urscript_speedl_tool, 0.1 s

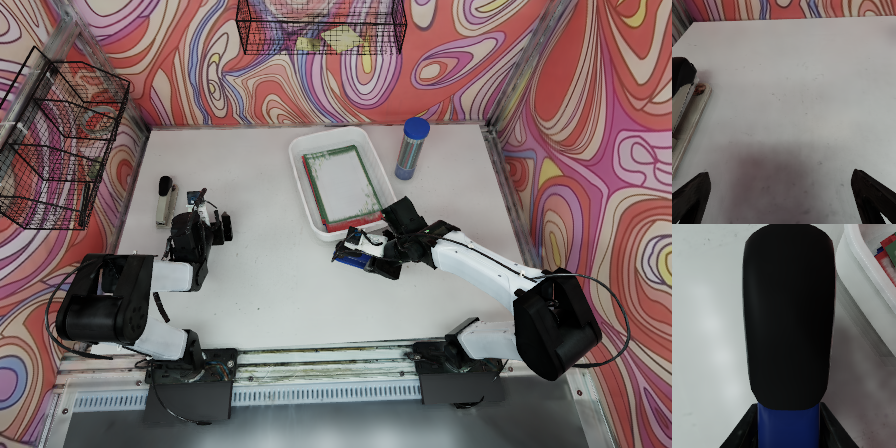R 93 817 348, -47 87 14, 29 0 96, 38. L -334 830 481, -14 47 87, 99 8 12, 91. Camera 900, 1 87 49, 100 -1 0

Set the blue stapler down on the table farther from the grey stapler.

speedl(in_tool([0.038, -0.002, -0.069, 0.01, -0.03, 0.02]), a=5) # right
rq_move(199) # right
speedl(in_tool([0.000, 0.000, 0.000, 0.00, 0.00, 0.00]), a=5) # left
rq_move(0) # left
